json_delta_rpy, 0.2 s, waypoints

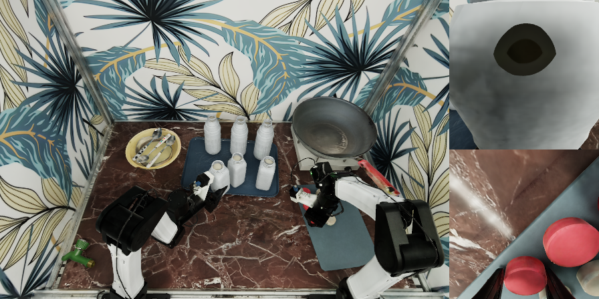R 266 -271 21, -2 0 -100, 77 -64 -1, 44. L 355 64 109, 71 -70 -6, -70 -71 0, 48. Camera -97 51 884, 61 -1 -79, 0 -100 1

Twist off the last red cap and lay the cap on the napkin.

{"right": {"position": {"x": 0.7, "y": -0.2, "z": 2.1}, "rotation": {"roll": -0.1, "pitch": -0.5, "yaw": -0.1}, "grip": 0.00}, "left": {"position": {"x": 29.4, "y": 21.0, "z": 8.0}, "rotation": {"roll": 0.4, "pitch": -3.1, "yaw": 1.0}, "grip": 0.05}}
